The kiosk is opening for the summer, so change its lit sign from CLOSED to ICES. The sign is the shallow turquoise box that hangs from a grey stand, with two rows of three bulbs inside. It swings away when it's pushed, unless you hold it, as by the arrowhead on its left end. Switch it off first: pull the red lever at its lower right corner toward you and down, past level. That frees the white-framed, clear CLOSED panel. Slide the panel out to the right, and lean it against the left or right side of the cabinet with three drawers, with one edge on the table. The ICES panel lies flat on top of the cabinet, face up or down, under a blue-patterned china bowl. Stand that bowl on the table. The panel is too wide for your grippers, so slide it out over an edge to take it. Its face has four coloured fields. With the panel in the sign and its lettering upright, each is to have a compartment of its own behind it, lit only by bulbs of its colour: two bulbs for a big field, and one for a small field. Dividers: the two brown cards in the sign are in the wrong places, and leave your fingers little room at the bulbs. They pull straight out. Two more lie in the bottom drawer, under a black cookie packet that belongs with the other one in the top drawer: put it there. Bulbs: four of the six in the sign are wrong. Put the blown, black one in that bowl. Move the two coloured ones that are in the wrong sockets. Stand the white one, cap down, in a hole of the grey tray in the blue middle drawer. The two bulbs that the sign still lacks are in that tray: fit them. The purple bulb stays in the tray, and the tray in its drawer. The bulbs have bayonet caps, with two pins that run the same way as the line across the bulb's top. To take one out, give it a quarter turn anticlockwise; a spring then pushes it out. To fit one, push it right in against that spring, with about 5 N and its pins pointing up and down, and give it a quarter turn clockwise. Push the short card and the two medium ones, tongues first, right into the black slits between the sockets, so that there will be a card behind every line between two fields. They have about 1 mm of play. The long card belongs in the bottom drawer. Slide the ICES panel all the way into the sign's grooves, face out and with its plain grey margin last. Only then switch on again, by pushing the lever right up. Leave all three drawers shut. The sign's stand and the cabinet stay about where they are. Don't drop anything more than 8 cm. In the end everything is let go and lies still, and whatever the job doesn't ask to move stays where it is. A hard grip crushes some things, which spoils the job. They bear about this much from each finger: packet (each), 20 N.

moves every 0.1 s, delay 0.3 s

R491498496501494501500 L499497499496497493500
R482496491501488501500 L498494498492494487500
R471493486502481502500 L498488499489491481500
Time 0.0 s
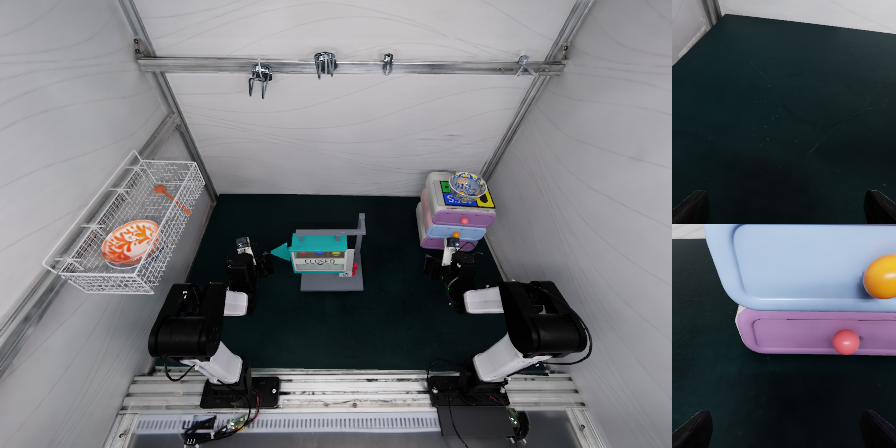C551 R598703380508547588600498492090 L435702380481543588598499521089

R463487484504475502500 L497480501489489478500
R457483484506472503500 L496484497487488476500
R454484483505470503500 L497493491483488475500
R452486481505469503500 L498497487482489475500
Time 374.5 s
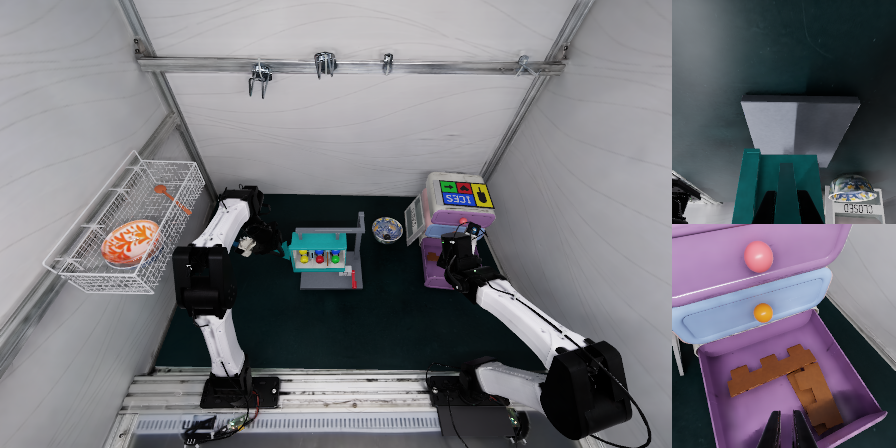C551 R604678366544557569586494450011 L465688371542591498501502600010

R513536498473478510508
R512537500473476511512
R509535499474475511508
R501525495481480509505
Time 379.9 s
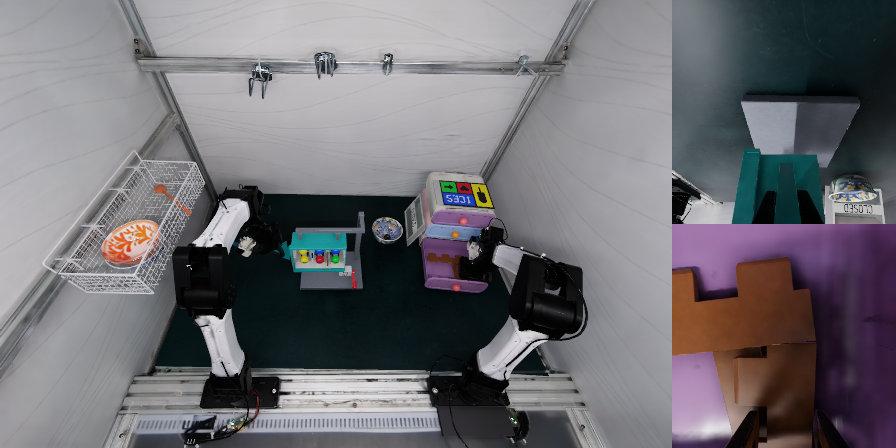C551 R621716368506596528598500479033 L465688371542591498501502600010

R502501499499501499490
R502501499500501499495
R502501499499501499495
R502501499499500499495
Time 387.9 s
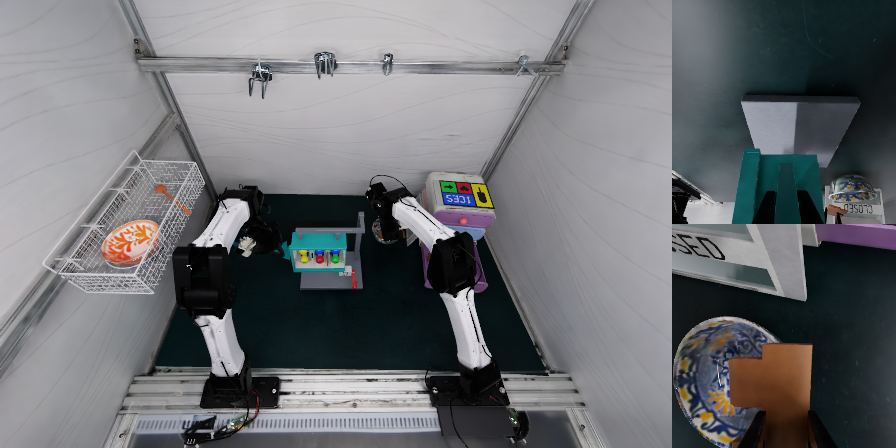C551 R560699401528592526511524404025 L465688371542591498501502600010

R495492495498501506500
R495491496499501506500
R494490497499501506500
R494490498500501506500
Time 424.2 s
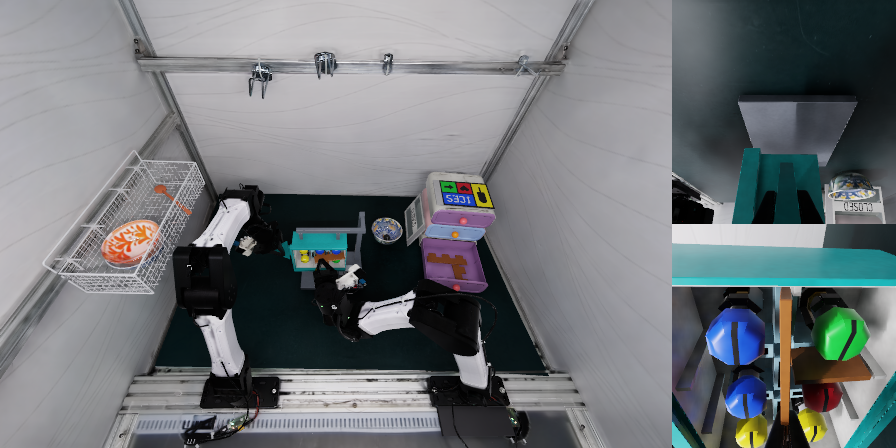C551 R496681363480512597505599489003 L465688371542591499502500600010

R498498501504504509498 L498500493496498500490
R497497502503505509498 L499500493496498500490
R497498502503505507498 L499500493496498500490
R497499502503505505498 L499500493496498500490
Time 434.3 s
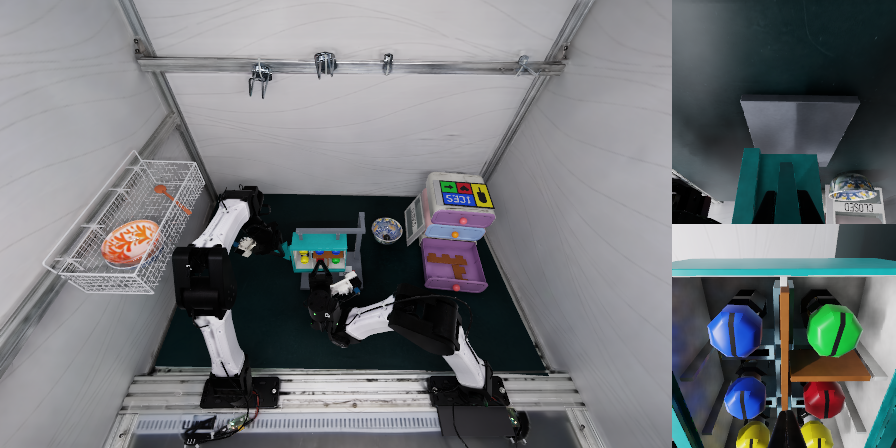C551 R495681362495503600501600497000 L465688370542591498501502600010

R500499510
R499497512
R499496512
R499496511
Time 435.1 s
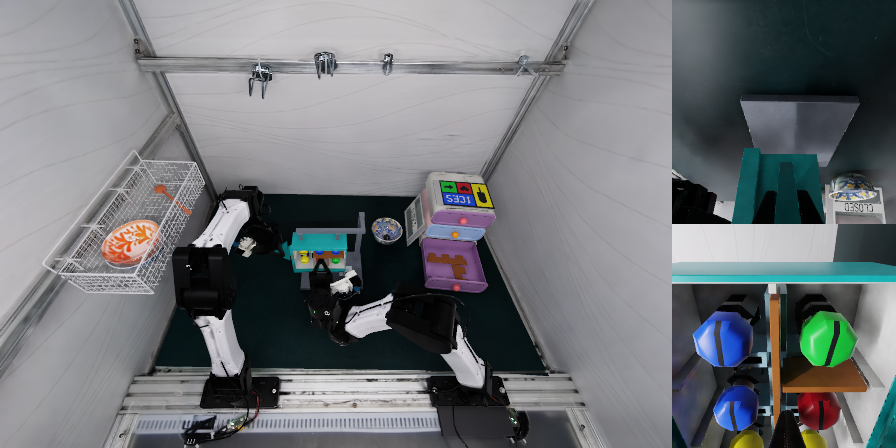C551 R496682364495503600501600497000 L465688370542591498501502600010

R499497505
R500499504
R500500503 L500500497
R500500502 L500500496
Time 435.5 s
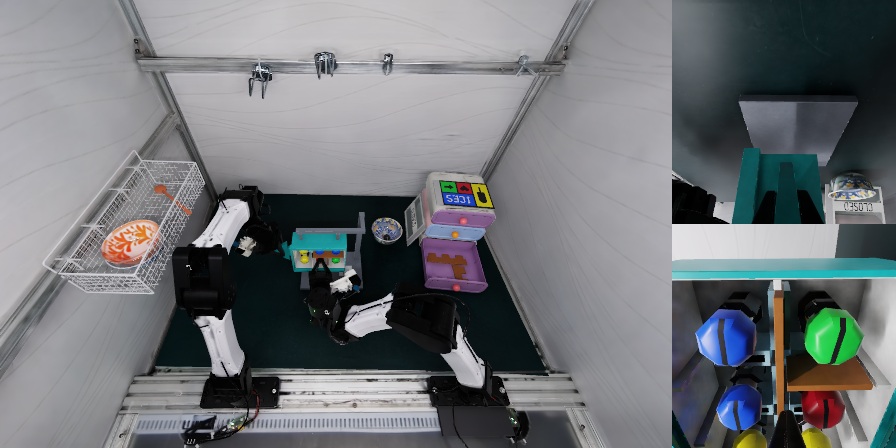C551 R495681365495503600500600497000 L465688371542591499501500600010

R500500502 L500500496
R501500502 L500500496
L500500496
L500500496
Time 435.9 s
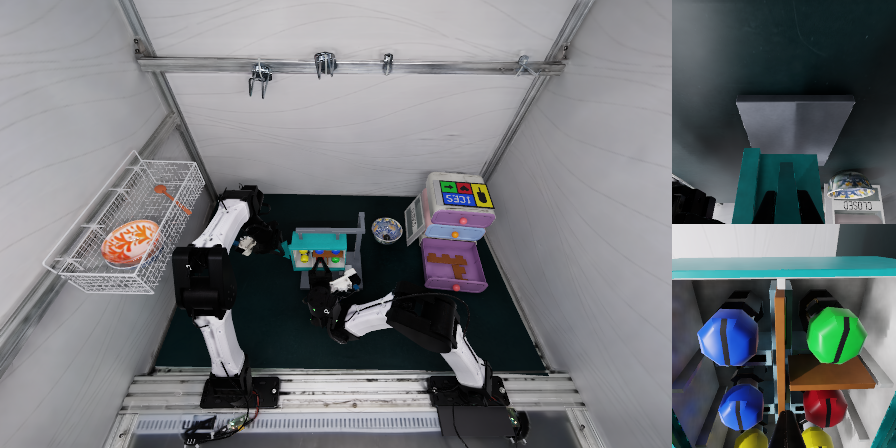C551 R495682365495503600500600497000 L465688372542591500502499600010

L500500496
L500500496
L500500496
R500500495 L500500496
R501501489 L500500496
R502500477 L500500496
R503500466 L500500496
R519499467497497495500 L501500497
R532492470494495492500
R531484480495497495500 L501500504
R531478486494496496500 L501500504
R535488488492494493500 L501500504
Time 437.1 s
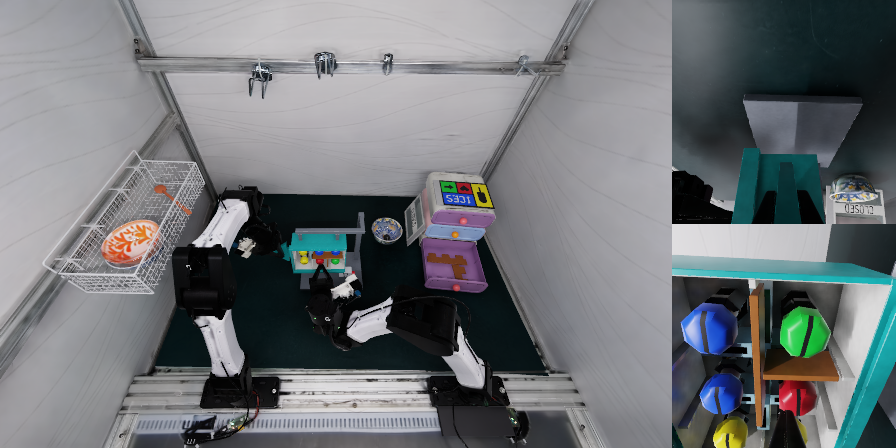C551 R497686360492507599508599494000 L465688369542591497500504600010

R542499488490494488500 L501500504
R544498488490493487500 L501500504
R542497487490492486500 L501500504
R541500486490492486500 L501500504
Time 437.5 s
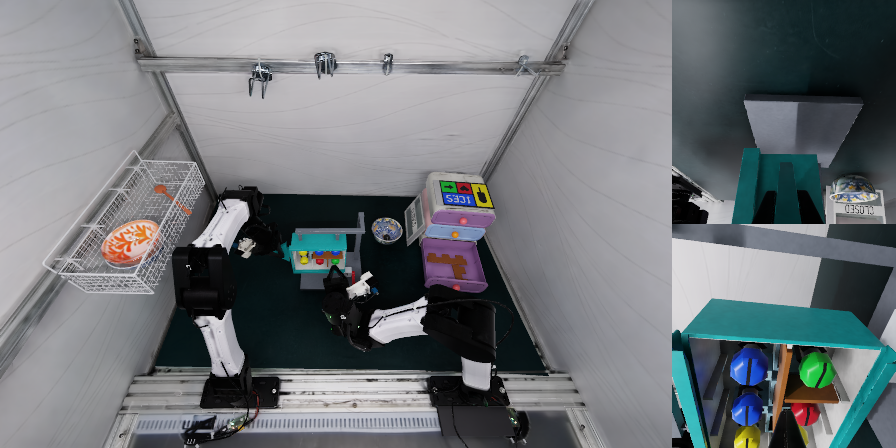C551 R508680357489514598516598488000 L465688369542591497500504600010

R542500486489491484500 L501500504
R543502486489490483500 L501500504
R542504486489491482500 L501500504
R543506485489490482500 L501500504
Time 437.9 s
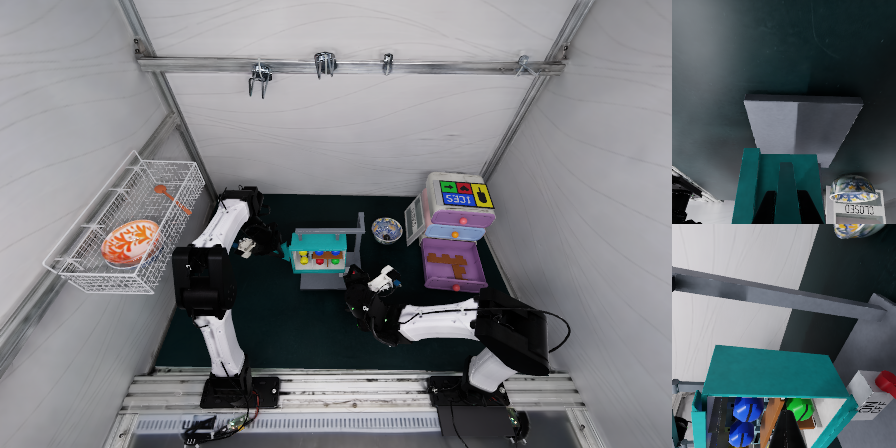C551 R523678356485526595529593479000 L465688369542591497500504600010

R543508485488490481500 L500500503
R543510485488490481500
R543510485488489481514
R543512484488488480505
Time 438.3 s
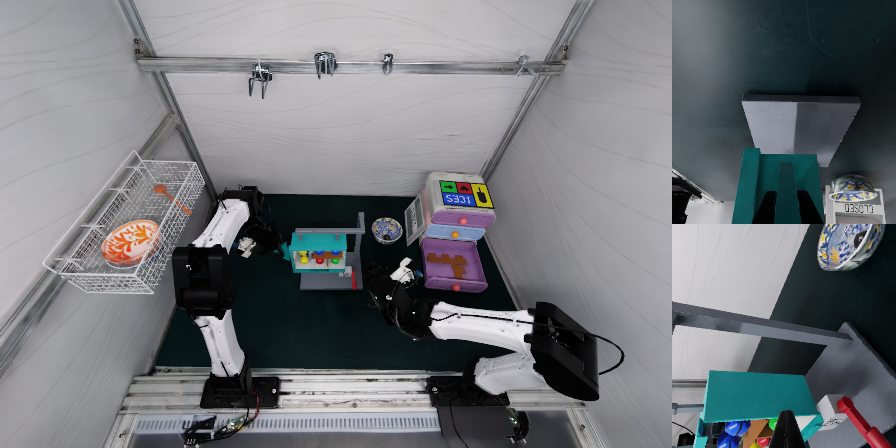C551 R536675356483538591543586472000 L465688370542591498501502600010

R540513484488488481500
R539515486488488481500
R539516488487487481506
R535514490489487483506
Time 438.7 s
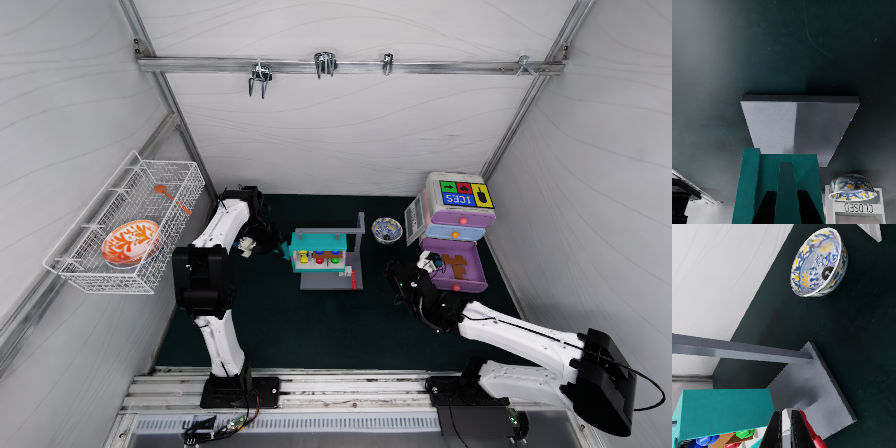C551 R549674355484548586555577467004 L465688370542591498501502600010

R533510493490485484508
R531507496491484485507
R529504499492484487500
R527505502493483487507
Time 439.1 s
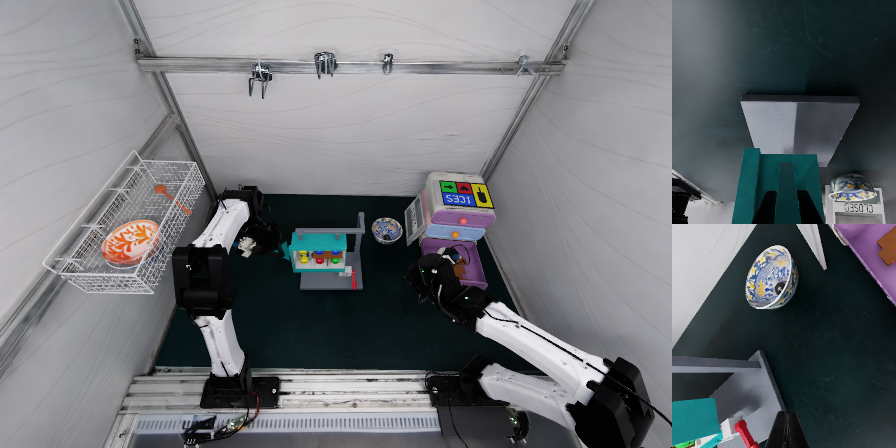C551 R564680354488563577569561461004 L465688370542591498501502600010

R526508504492482487507
R525511506492482487500
R526511506492482486508
R526510507493481486508
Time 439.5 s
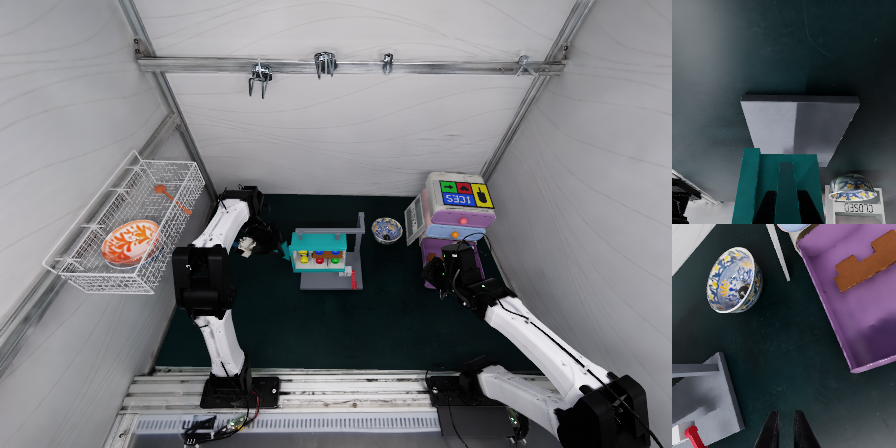C551 R577683356490572568579548462013 L465688370542591498501502600010

R526509509494482487500
R528509510494482486507
R529510510493482486507
R528509510493483486500
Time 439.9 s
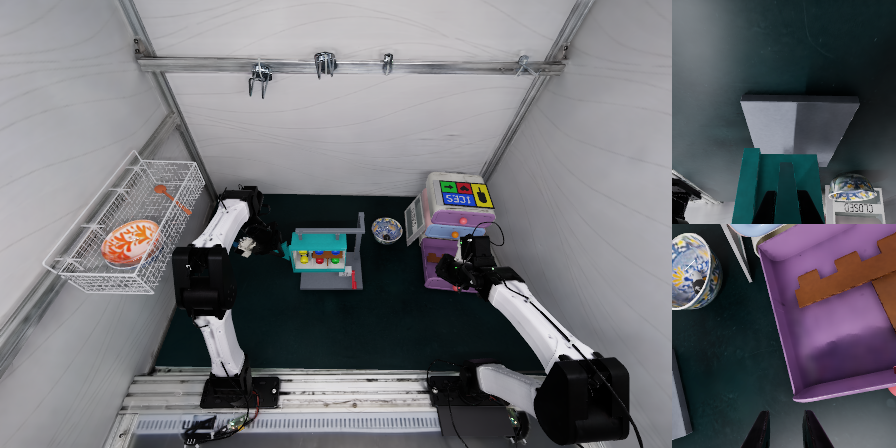C551 R591689360492582557589531467022 L465688370542591498501502600010

R529509511493483486508
R530510510493483485508
R529510510493485486500
R524511508494487487500
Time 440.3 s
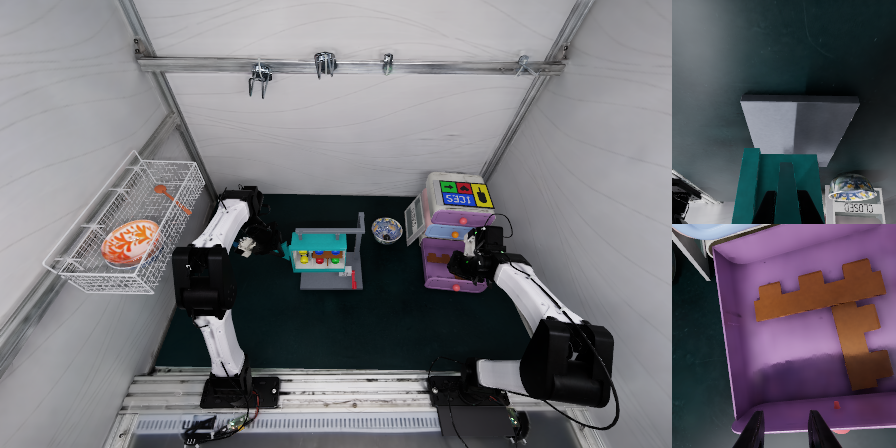C551 R603693363496588547596517476032 L465688370542591498501502600010

R519511506495489489500
R515510504496491490500
R511506503497493492500
R505506502499495494500
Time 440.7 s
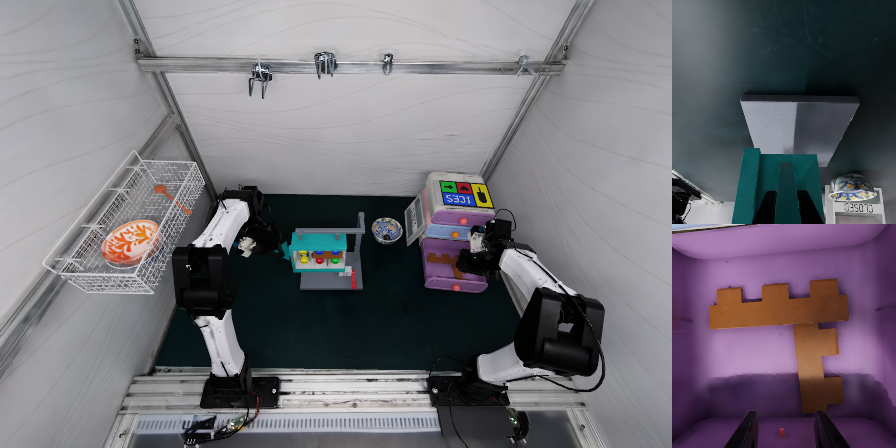C551 R612697366499591541599508486036 L465688370542591498501502600010

R501506501500497495500
R499508501500498496500
R499510501500499496500
R498513499500499497500
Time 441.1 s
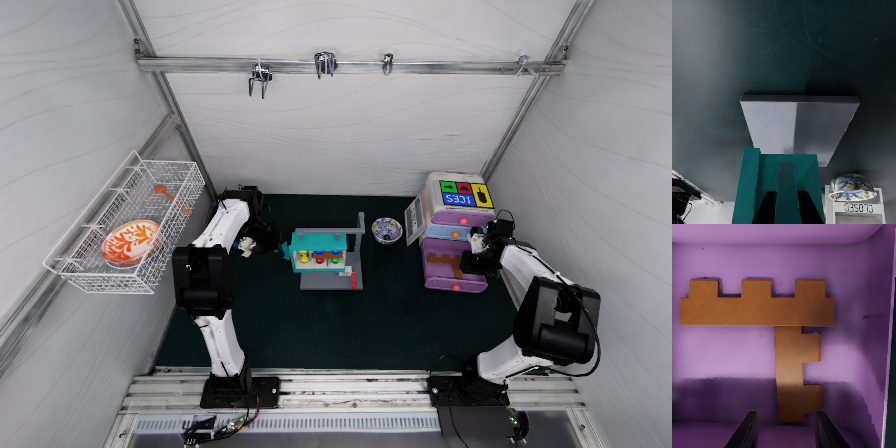C551 R616700367501593537600502492036 L465688370542591498501502600010

R498514498
R498514498
R498510498
R497507498
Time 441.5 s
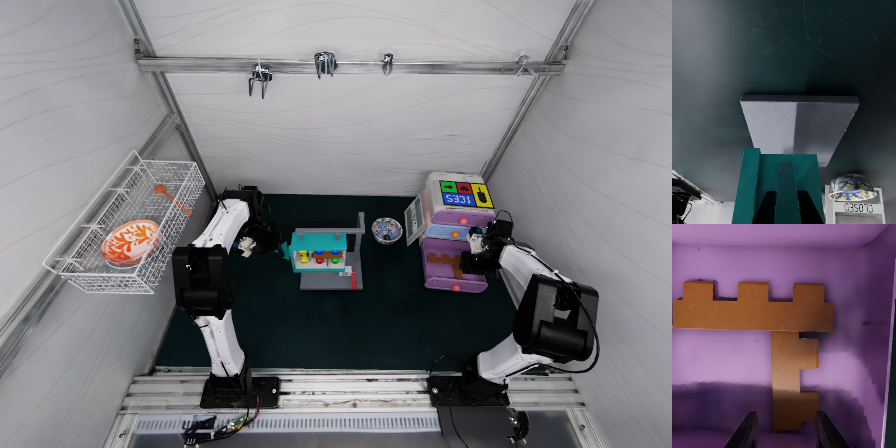C551 R616702368502593538600501493036 L465688370542591498501502600010

R497505498
R497504498
R496505497
R496505497
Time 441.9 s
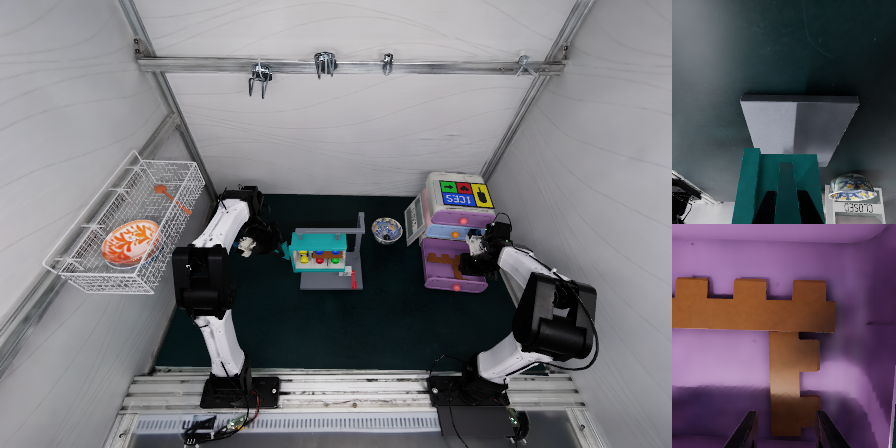C551 R617704368502592538600501493036 L465688370542591498501502600010

R497504497
R498501499
R497498501
R498498501
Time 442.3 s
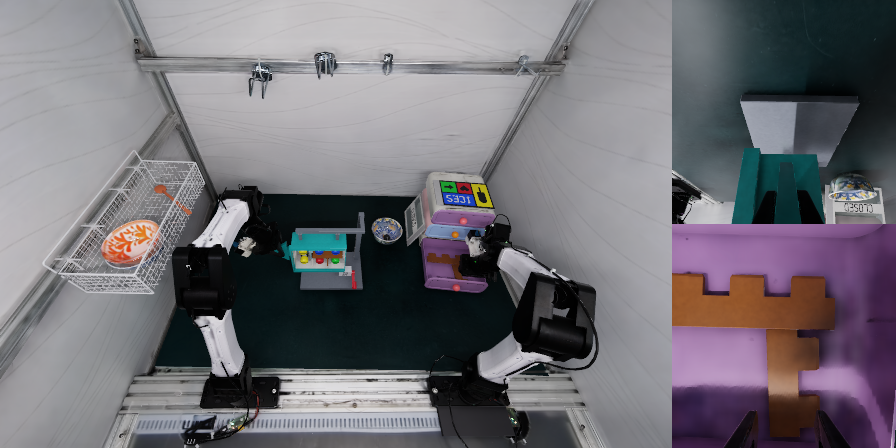C551 R617705367503593537600500493036 L465688370542591498501502600010

R498497500
R499498500
R500498500
R500497500
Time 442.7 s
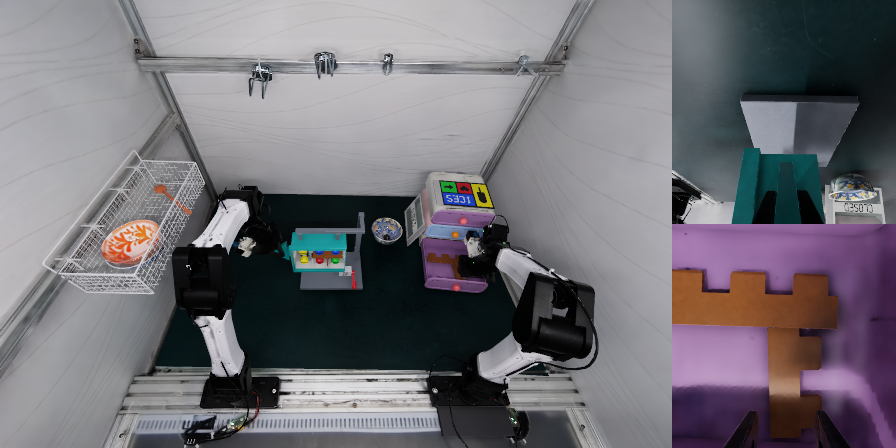C551 R616706367504593537600499493036 L465688370542591498501502600010

R500497500
R500497500
R500498500
hold
hold
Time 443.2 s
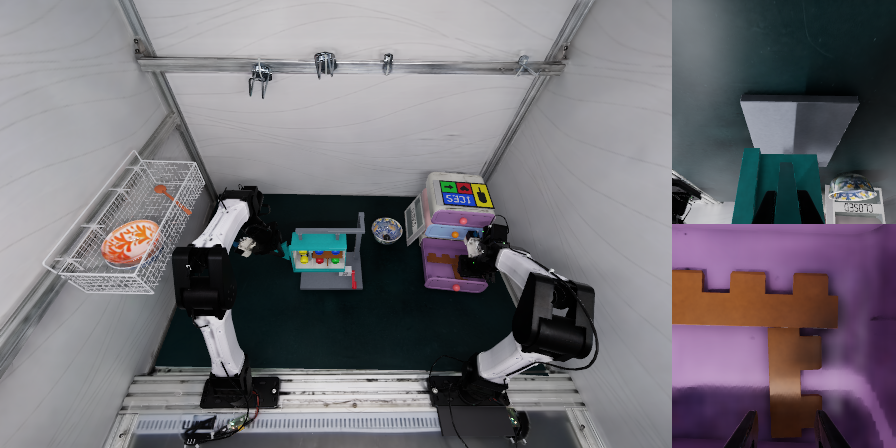C551 R616706367504593537600499493036 L465688370542591498501502600010

hold
R500506501498501500500
R501512502496502500500
R501518503495503501500
R502524504493504501500
R502520505495503500500
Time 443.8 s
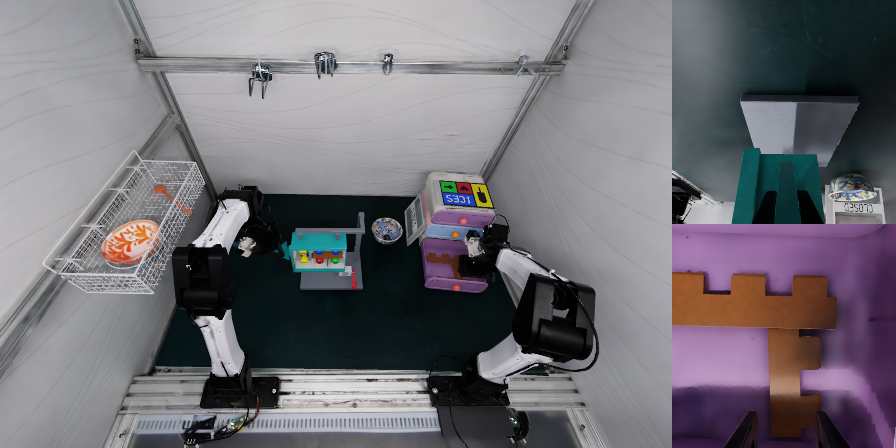C551 R616705367504593538600499493036 L465688370542591498501502600010

R502516507496503500500
R503512509497503499500
R503513509497503499500
R503510508
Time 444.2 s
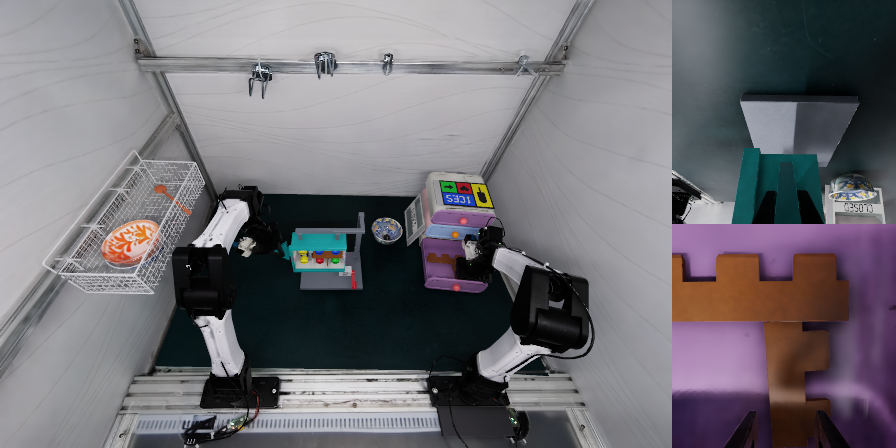C551 R616711366503595532599500490036 L465688370542591498501502600010

R503506507
R503506507
R502508507
R502510506
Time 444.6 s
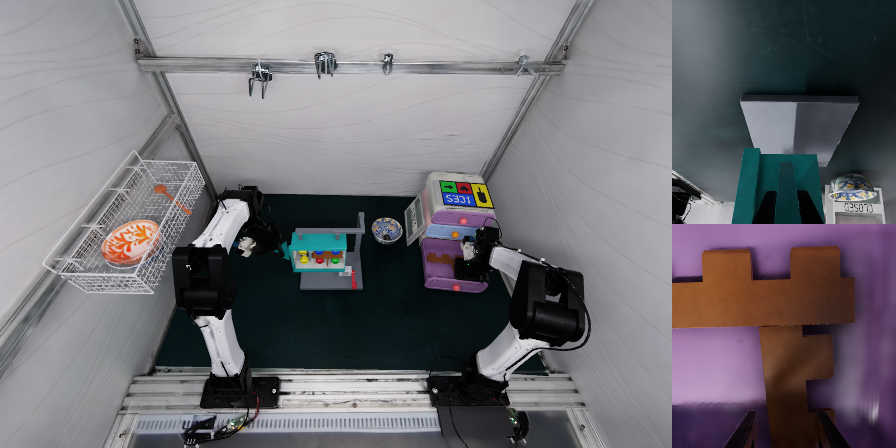C551 R616714367504596529599500488036 L465688370542591498501502600010

R502513505
R501515503
R501515502
R501513500
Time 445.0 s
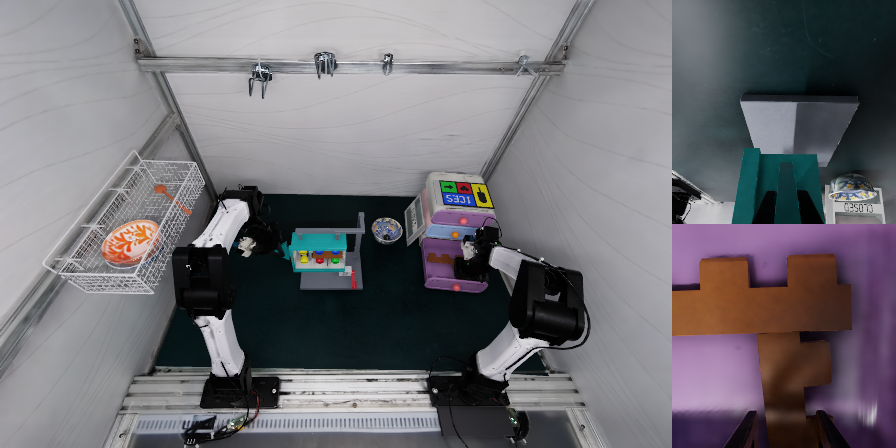C551 R616714368505595531599499487036 L465688370542591498501502600010

R500512499
R500511498497500500495
R500512497497500501495
R500512497497500501490
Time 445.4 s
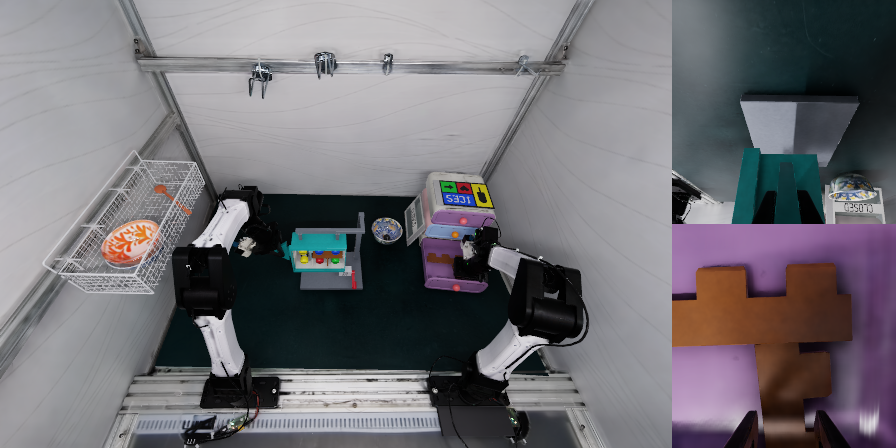C551 R617715369505595532599499487036 L465688370542591498501502600010

R500510497497500500490
R500506498498500500490
R501504498498500500490
R501504497498500500495
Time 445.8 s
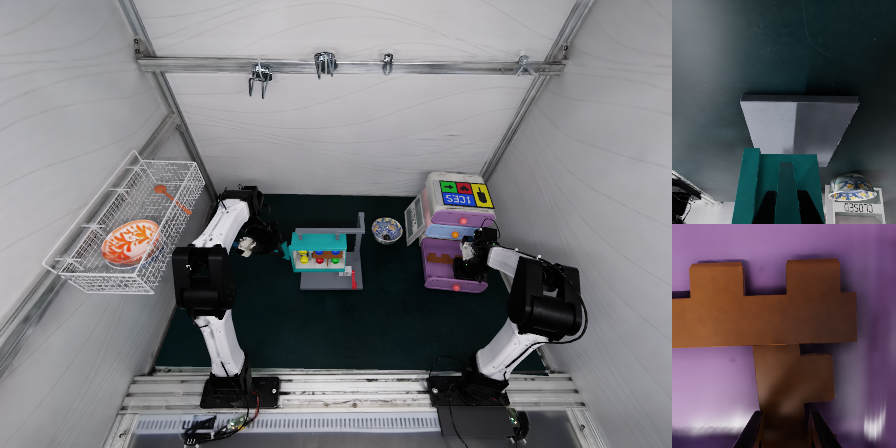C551 R616717369504595531599500487026 L465688370542591498501502600010

R501504497498500500495
R501504497498500500495
R501504496498500500505
R500503496
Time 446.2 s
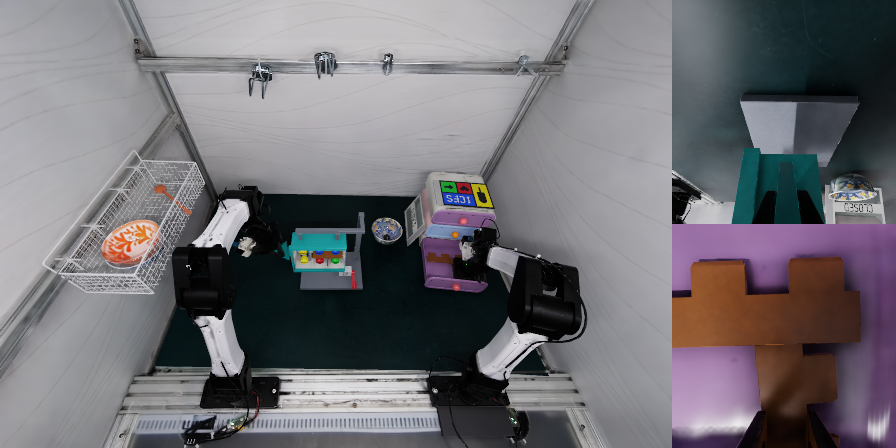C551 R617717369504595531599500487025 L465688370542591498501502600010

R500503495
R500503495
R500503495
R500503495
